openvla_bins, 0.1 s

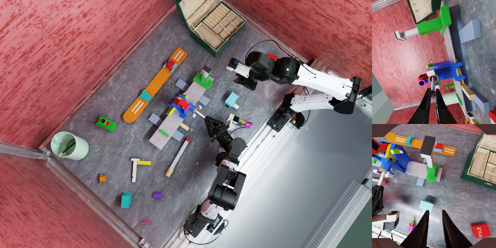R 214 -189 1184, -52 -2 85, 35 -92 19, 22. L 92 -19 1225, -62 -76 20, -18 39 90, 7. Camera 1323, 0 -20 -98

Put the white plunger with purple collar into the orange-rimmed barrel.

128 128 128 128 128 128 64 127 127 128 128 128 128 0
